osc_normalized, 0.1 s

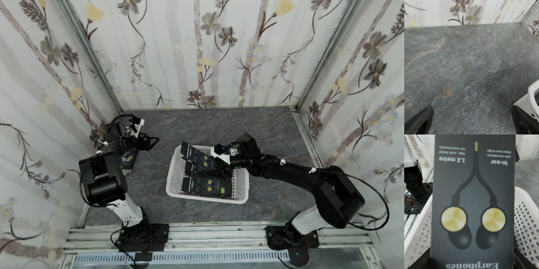R 235 30 160, 1 92 -39, 100 -5 -9, 71. L 406 328 131, 64 -60 -48, -50 -80 34, 94. Camera -155 44 883, 61 3 -79, 2 -100 -2

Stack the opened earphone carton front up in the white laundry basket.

[-0.014, -0.013, -0.020, -0.057, -0.002, -0.007, -0.27, -0.007, 0.053, -0.037, 0.042, 0.066, 0.028, -1.00]
